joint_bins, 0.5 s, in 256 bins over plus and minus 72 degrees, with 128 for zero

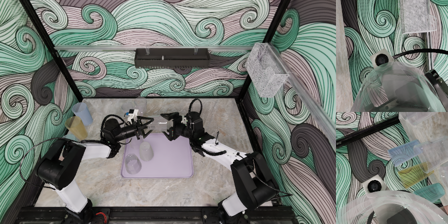R joints 27 88 49 22 -29 102, 365 -30 213, 53 81 -24, -41 0 -91, 81. L joints -22 101 43 61 46 -88, 358 23 213, 35 -93 4, -9 1 100, 70. Camera -129 -58 877, 65 0 -76, 0 -100 -1

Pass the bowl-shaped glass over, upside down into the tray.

128 128 128 128 128 128 255 128 128 128 127 128 128 146
